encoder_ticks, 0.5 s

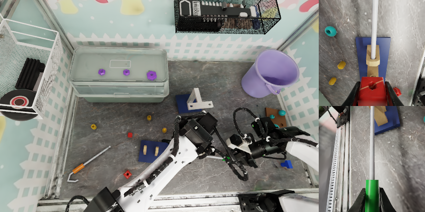R joints 7 87 45 -61 -50 -69, 174 -157 84, -22 74 -64, 87 -14 -47, 18. L joints -50 100 87 -77 0 49, 209 65 133, 1 0 -100, -99 14 -1, 32. Camera 127 179 750, 40 -8 -91, -4 -100 7
2126,3036,2563,1357,1479,1267,18,1482,3185,3033,1176,2046,2609,32

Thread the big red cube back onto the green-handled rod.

2114,3065,2589,1322,1485,1224,0,1482,3185,3033,1176,2045,2609,0
